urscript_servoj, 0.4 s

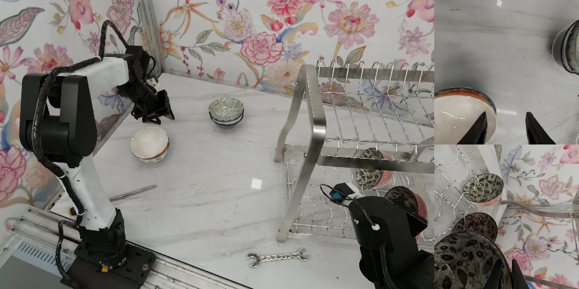R joints 48 40 29 -30 60 -47, 240 -262 208, 90 -30 -33, 28 -21 94, 12. L joints 13 100 77 -51 17 -15, 383 343 123, 32 -23 -92, 37 -86 35, 44. Camera -130 -29 717, 60 24 -76, 34 -94 -2
servoj([0.8381, 0.7068, 0.5147, -0.5192, 1.0469, -0.8170]) # right
rq_move(223) # right
servoj([0.2341, 1.7415, 1.3481, -0.8946, 0.3033, -0.2634]) # left
rq_move(137) # left

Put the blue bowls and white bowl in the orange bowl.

servoj([0.7586, 0.7350, 0.4355, -0.1294, 0.9618, -1.1105]) # right
rq_move(255) # right
servoj([0.0910, 1.8983, 1.5511, -0.8890, 0.2917, -0.4887]) # left
rq_move(136) # left
